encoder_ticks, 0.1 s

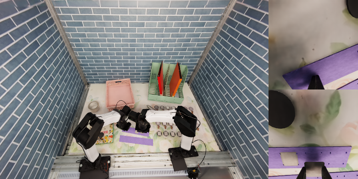R joints 57 106 68 -52 0 73, 174 -37 34, -1 -1 -100, -29 -96 2, 23. L joints -40 100 54 -38 12 -6, 212 84 15, -5 -21 -98, -57 -80 21, 0. Camera -139 68 891, 66 -8 -75, -11 -99 1
2696,3251,2822,1453,2048,2882,23,1593,3186,2661,1619,2180,1981,0

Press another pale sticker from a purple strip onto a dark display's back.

2698,3238,2832,1436,2053,2885,18,1593,3194,2657,1610,2178,1981,0
